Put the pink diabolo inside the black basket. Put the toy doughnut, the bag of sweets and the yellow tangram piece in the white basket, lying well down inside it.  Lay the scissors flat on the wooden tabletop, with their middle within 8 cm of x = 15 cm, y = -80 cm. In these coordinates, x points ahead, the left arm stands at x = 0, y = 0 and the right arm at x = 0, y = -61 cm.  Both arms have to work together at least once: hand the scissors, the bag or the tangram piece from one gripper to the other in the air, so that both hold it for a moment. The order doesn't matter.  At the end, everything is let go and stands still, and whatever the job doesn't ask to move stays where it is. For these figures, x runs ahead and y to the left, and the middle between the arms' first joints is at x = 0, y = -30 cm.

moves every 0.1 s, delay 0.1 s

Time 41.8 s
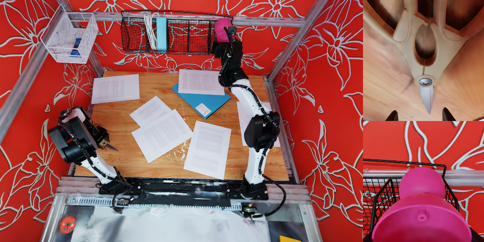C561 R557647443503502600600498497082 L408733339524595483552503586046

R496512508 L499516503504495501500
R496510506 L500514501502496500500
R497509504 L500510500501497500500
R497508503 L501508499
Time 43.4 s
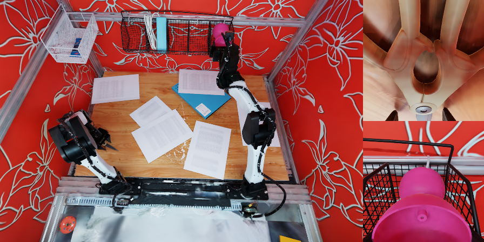C561 R556654446502501600600499498082 L407738340523596486548501588046

R498507502
R499506502
R500505501
R500504501
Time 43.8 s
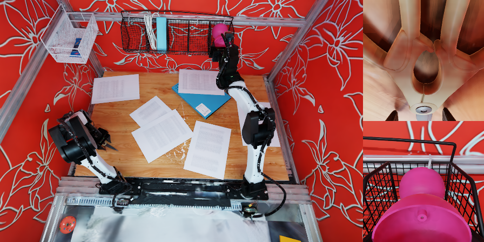C561 R556655446501500600600499499082 L407738340523596486548501588046

R500504501
R500504501
R500504500
R500504500
R501504500
R500504500
R500504500
R500504500
R500504500
R500504500 L500500499500500500460
R500504500 L500500499500500500460
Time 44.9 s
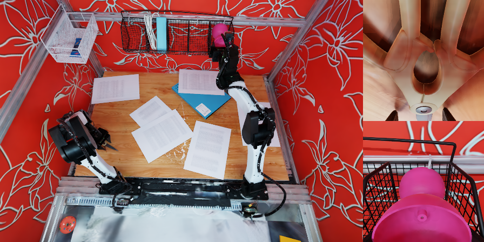C561 R556655446501500600600500499082 L407738340523596486548501588025

R500504500 L500500499500500500475
R500504500 L500500500500500500486
R500504501 L500500500500500500486
R500504500 L500500500500500500485
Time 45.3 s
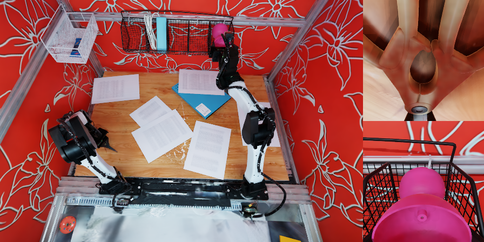C561 R556655446501500600600500499082 L407738340524596487548500588015

R500504500
R500504501
R500504500
R500504500
R500503500
R500503500
R500503500
R500503500
R500503500
R500503500
R500503500
R500503500
R500503500
R500503500498500500514 L500497500
R500503500498500500508 L500494499
R500503501498500500506 L501485498
R500507503 L502476496
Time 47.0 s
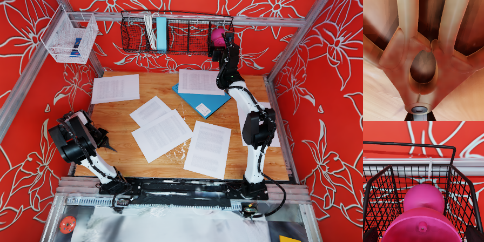C561 R555654445500500600600500500089 L407738340524596486548501588015

R500506499 L506466496502500500490
R500505495 L508457500504499501490
R499501482498501501500 L517456509508498502490
R498498470497501502500 L527460515510497502490
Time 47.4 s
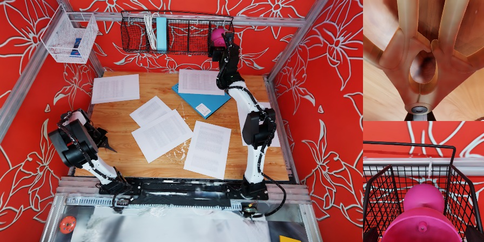C561 R556655445500501600600500500089 L409730337524596488547500588015

R498492464498501503500 L533466517511497501490
R496485461499501509500 L537472520512495501490
R491481458499501514500 L539478520513494500490
R485483456498501521500 L541482522514494500490
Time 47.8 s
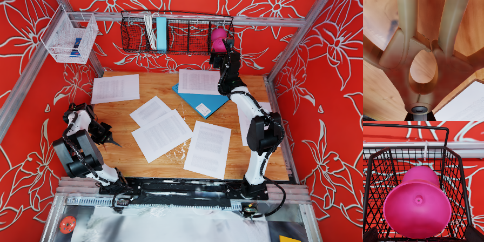C561 R556660435502510599600502498089 L421721342523597497546492588015

R482483457499502526500 L540483527517494500490
R483471458504503531500 L538483532519494500490
R485460459507504534500 L537483534521493499490
R487457461509505535500 L537483536521494499490
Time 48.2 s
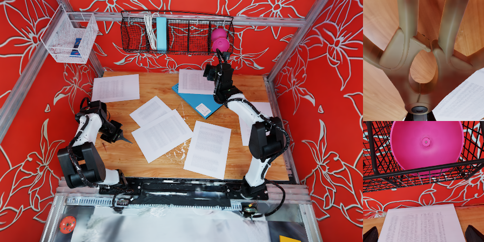C561 R550675423501529596598520493089 L434719346524597509544481588015

R486459463509505536500 L538482536522494498490
R484463465508505536500 L539480538523494498490
R483466466507505537500 L539479538523494497490
R483466467507505537462 L539476539524494497490
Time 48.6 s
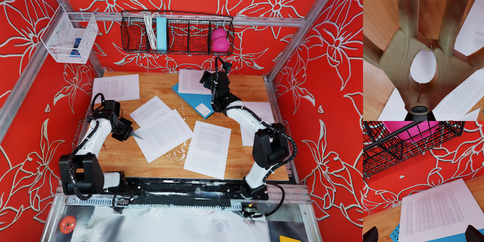C561 R545681412499536593589543485089 L447717351526594522542469585015

R483466467507505537462 L538474540524493496490
R482466468507506537479 L538473540525492496490
R481467469506506537500 L538470541525492495490
R481469470505506537500 L539468542526491494490
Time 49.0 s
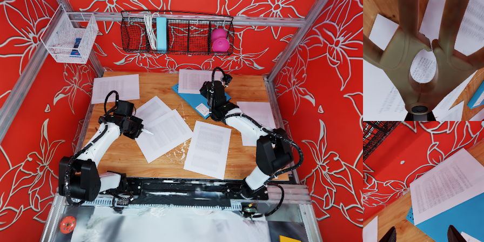C561 R539688401494543590573563475051 L460715356528590534538457582015

R481471472505506537500 L540466542527491493490
R485464482508505529500 L528470536523492495490
R483465482507504529500 L529469535522492494490
R481466481506504531500 L532467536523491493490
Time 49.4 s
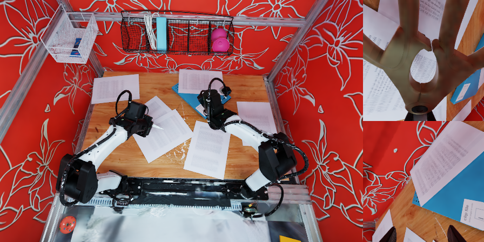C561 R536694393490549587557575465051 L470711361529583547533445577015

R484463485508503527500 L526471532520493494490
R480465483507503529500 L532468533521493492490
R477468481505503531500 L535466535523491492490
R479465485507502527500 L528467532521492493490
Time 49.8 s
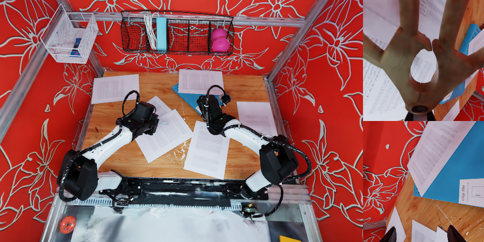C561 R533699386487553584541580456051 L478710365528578556527437573015

R477465484506502529500 L535463532522492491490
R476467483505503531500 L537457535524491489490
R478464487507502527500 L531458532522492490490
R478463490507501526500 L535454532523493489490
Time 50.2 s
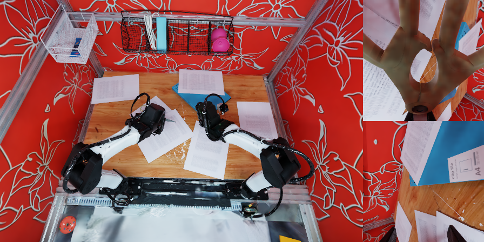C561 R529704378482556581526582448051 L487711368528573563524431569015

R480459494509502525500 L533450532524492488490
R480459494509501524500 L534450533524492488490
R479458495510500523500 L533452529523493488490
R480456499511500521500 L528453527521493488490
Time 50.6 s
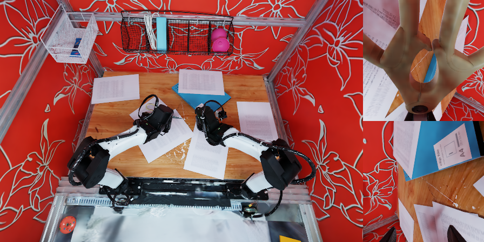C561 R527707374479558579515581444051 L494708372527565571518424563015

R482454501511500519500 L523454525519494489490
R482452503512499517500 L522454523518495489490
R483452504513499516500 L521455521517495489490
R484453505513498515500 L521457519517496490490
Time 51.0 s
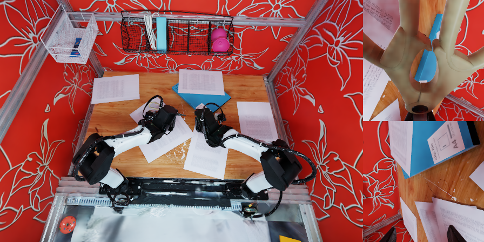C561 R526707373478558578510581442051 L498706374526560575513420559015

R485453505513498514500 L521458518516496490490
R485452505514498514500 L520458517516496490490
R485452505514498513500 L519458517516497490490
R485452506514498513500 L517459516515497491490
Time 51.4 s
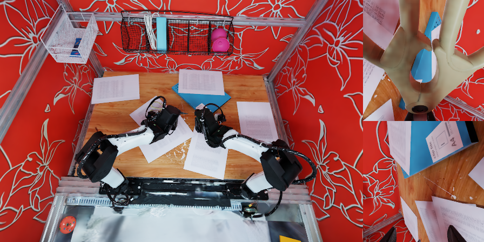C561 R526707373477558578508581442051 L500706375526557578511418557015

R486456507513499512500 L515460515514498491490
R488462507511499510500 L514460514513498492490
R488465506510499510500 L513461513513498492490
R490467506510499509500 L513461513513498492490
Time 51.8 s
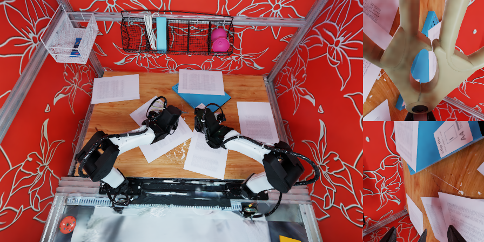C561 R525703373474554580505584446051 L501705376525556579510417555015

R492472506508500508500 L513463512512499492490
R494480506506500505500 L512466511511499492490
R496488504504500503500 L508474508508499494490
R497492503 L504484505505500496490
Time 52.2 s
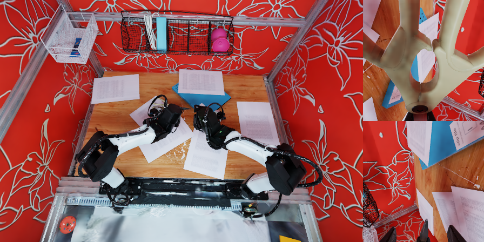C561 R523697374471547583501587451051 L504698379527548583505413549015

R498495502 L502491502503500498490
R499498502 L500495501
L500497500
hold
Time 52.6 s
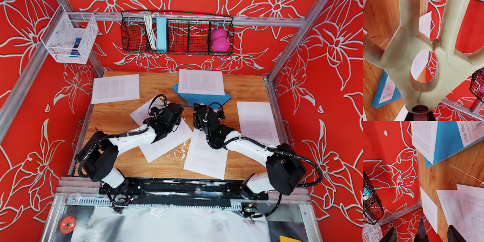C561 R522695375470545584499588453051 L504696379528546585503412547015

R501503500
R501502500
R501502500
R501503500
R501502500
R501503500
R501502500
R501502500
R501502500
R501502500
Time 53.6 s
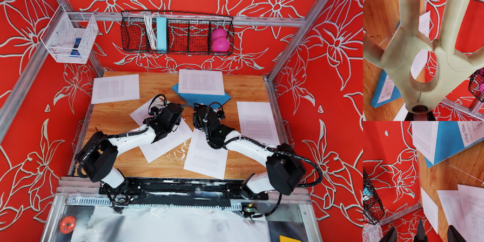C561 R522695375470545584499588453051 L504695379528545585503411546015

R501502500
R497502501
R493502502
R486503506
R482506507
R486507506
R489508506
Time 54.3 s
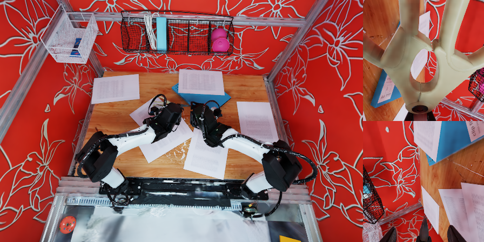C561 R517695377470545584501588453051 L504695379528545585503411546015

R491506506
R490506507
R491506507
R493505505
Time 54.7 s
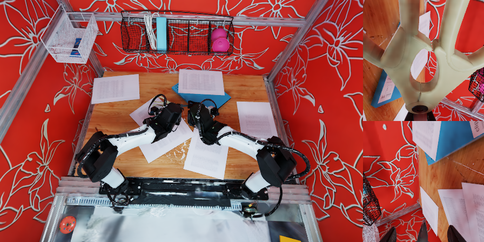C561 R515696379471546584502588453051 L504695379528545585503411546015

R494504505
R495504506
R495504508
R496503507
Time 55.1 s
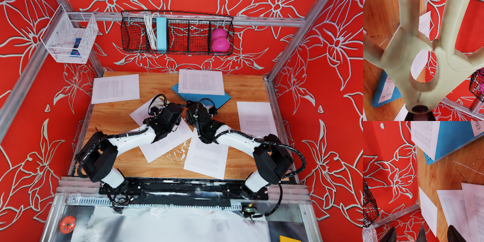C561 R514698380471546584502588452051 L504696379528545585503412546015

R497502506
R497500504
R497499503
R498500503
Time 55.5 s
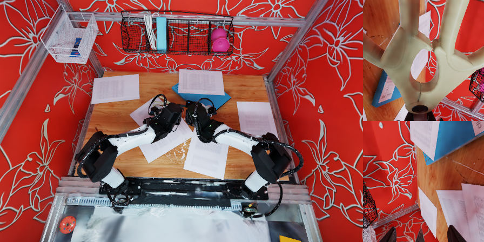C561 R513698381471546584502588452051 L504696379528546585503412547015

R498500503
R498500502
hold
hold
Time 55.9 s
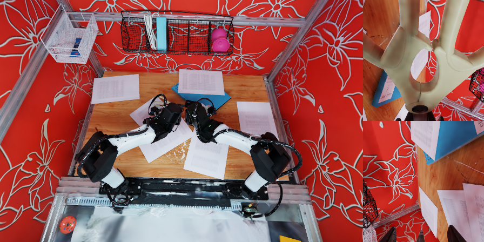C561 R513698381471546584501588453051 L504696379528546585503412547015

R499500500499499501460
R499500500499499501460
R500501499499499500469
R500501500499500500489
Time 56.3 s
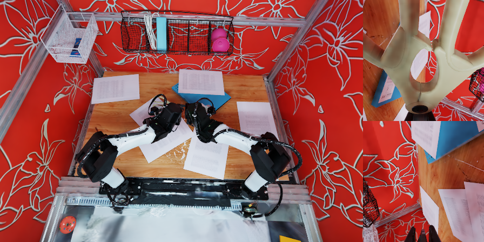C561 R512698381470545584501588453011 L504696379528545585503412546015

R501501500500500500491
R501501500500500500491
R501501500500500500491
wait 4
L500501500500500500532
L500500500500500500532
L500500500500500500525
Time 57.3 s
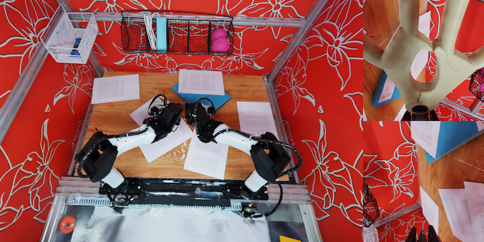C561 R512698382469545584501588452010 L504696379528545585503412546046

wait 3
L499498496
L498496492
R503500499499499498491 L491492480
R506500499499497497491 L485491469497500500500
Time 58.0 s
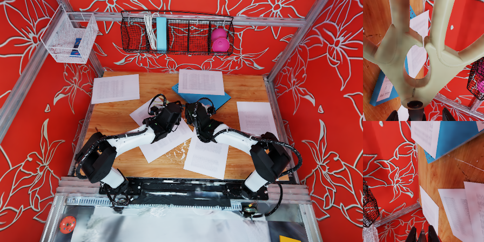C561 R512698382469545584501588452010 L505692378530543585502411545046

R506500498499497496491 L482496469496499501500
R514499496497493493491 L475503473493498502500
R519496493496489489491 L469513476489497503500
R529493490495485486491 L461522476484497503500
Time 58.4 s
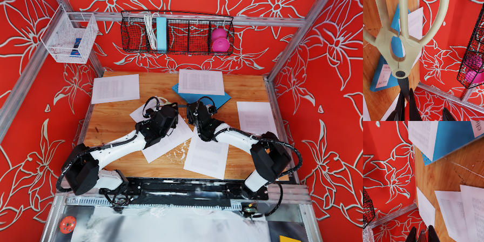C561 R516700382469550581507586449010 L499686369532543584501411545046

R534489487494481484491 L458524477482498502500
R535492483493478482491 L455526479480498502500
R533497480492476481491 L456530477479499502500
R531501477491474480491 L458532475478499502500
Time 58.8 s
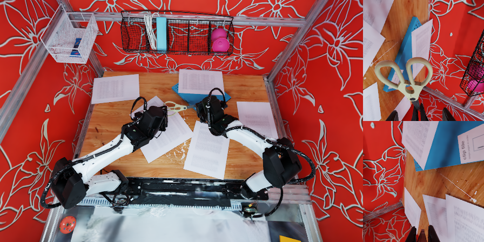C561 R529699381467560573527580446010 L486686365530552580500416555046

R530500477491473481491 L459532472478499502500
R529495477492473482491 L460531471478499502500
R529492477492472483491 L460530470478499502500
R529492475492472484491 L460530470478499503500
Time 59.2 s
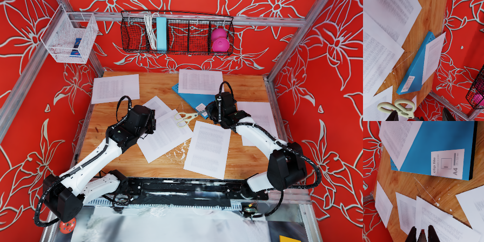C561 R541702377466574558551566445010 L472688360527563573496425566046

R530493473490472484491 L461530469478499503500
R531495471489472484491 L462528468478498503500
R531497469488472485491 L463525467478498502500
R532501468487472485491 L464521466479497502500
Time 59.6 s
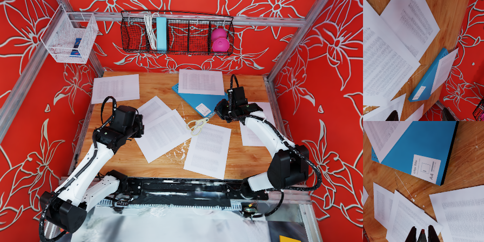C561 R553700373468583546571553454010 L458693353522574564494436576046

R532506467485472485491 L465517467480496502500
R532509466484472485491 L467513467481496502500
R532508466483472486491 L466513467481495501500
R533507466483472486491 L466513466481494501500
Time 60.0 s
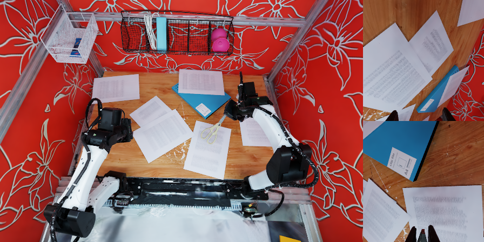C561 R565702368473592530587536466010 L445695347514582555488446583046

R533507466483472487491 L467513465481494501500
R535509465484471486491 L469513464481494501500
R536511465484471486491 L469512463481494500500
R537513465484471486491 L470513462481493500500
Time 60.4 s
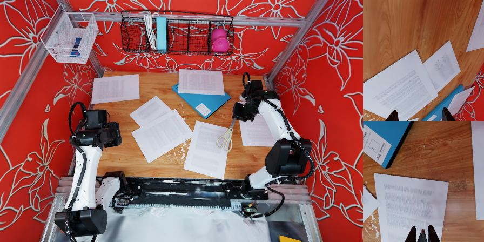C561 R576704363481597515596522485010 L431697339506589546479456587046

R536514465484471487491 L471513462481493499500
R536516464484471487491 L473513462481493499540
R535517464484471488491 L474512461481493498540
R534521461483471489491 L475512461481493497529
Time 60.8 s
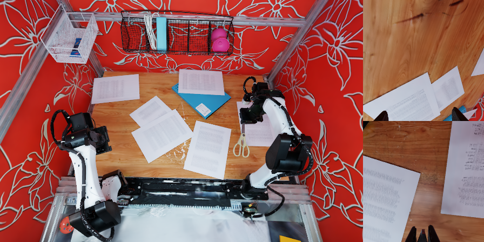C561 R588708359491599506599508508010 L419698331498593536470465589086

R533526457481471489491 L475513460481492497509
R531528455481471490491 L477513458481492497505
R530528455482471490491 L478513457482492497500
R529526455483471491491 L480512456483492496500
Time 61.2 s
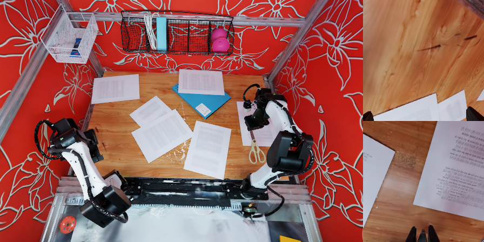C561 R598717351502600495595500531010 L409701321493597524459476588094

R528524455484471492491 L481512455483492495500
R526520456485472493491 L484513454484492495500
R524517456487472494491 L486513454485492495500
R519516461488476495491 L489515452486491494500
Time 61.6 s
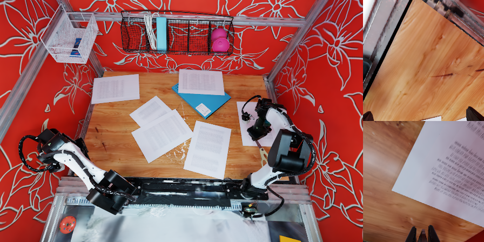C561 R606727342511598486585498553010 L399704310490599512448484584094

R515517466489480496491 L491518452486491493500
R511517471490483497491 L493519453487491492500
R507516476491488498491 L495521454488491493500
R504514479492492498491 L496521453490490493500
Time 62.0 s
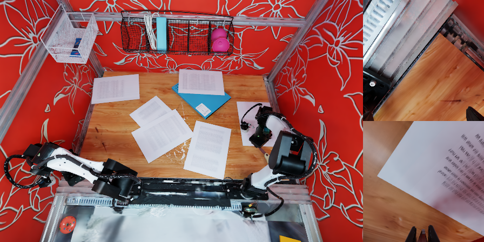C561 R610734337516598486575497566010 L392707296489599502437491577094

R501512482492495499491 L498521454491489494500
R500508481491497499491 L498520454492489494500
R499505479490497500491 L499521455493489495500
R498504478489498501491 L500521456494489495500
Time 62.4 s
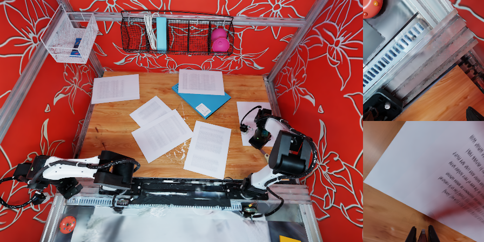C561 R612736338519598488574494567010 L388710282488599494426495567094

R497503478489498501491 L501522456495488496500
R496503478489498502491 L501521456496488496500
R496503478490498502491 L501521458497488497500
R496502478490498502491 L500521459498489497500
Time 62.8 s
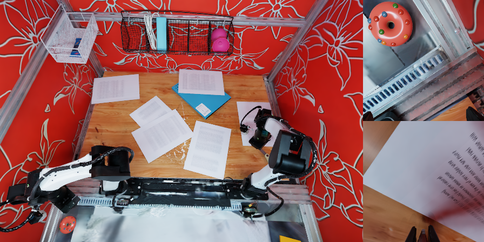C561 R612736337519597488573494568010 L385714268487598488416495555094

R496502479490499502491 L500521463499490497500
R496501482491499502491 L501520467500491497500
R497500485493500501491 L502519474501493498500
R498498489495500501491 L503515485502495497500
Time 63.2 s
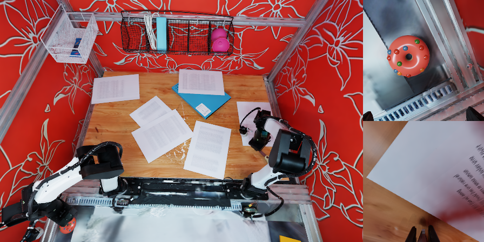C561 R611737334518597483572499569010 L383718256486598484411494545094

R499498492497500500491 L504514490503496497500
R499498496 L505515493504497496500
L506515492504496496500
L505514493505496496500
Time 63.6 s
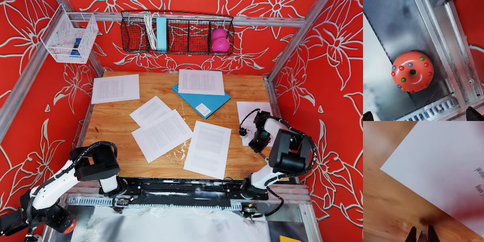C561 R610737332517596479572502569010 L382719251485597483410493542094

R501499501 L505513494505497496500
R501499502 L505511497504497496500
R501499502 L504509497504497497500
R501499502 L503509496504497497500
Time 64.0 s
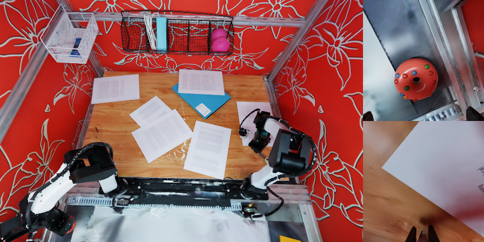C561 R610737332517596479572502569010 L382721249485598484409493540094

R501499502 L504510495504497497500
R501499502 L504508497504498497500
R500499502 L504506500503498497500
R500499502 L504506501503498497500
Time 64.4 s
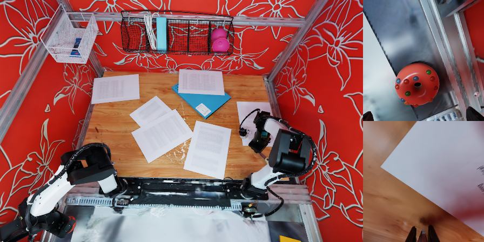C561 R611737332518596479572502569010 L381722247485598484408492539094

L505506502504498497500
L505506502504498496500
L505505502503499497500
L504504503503499497500
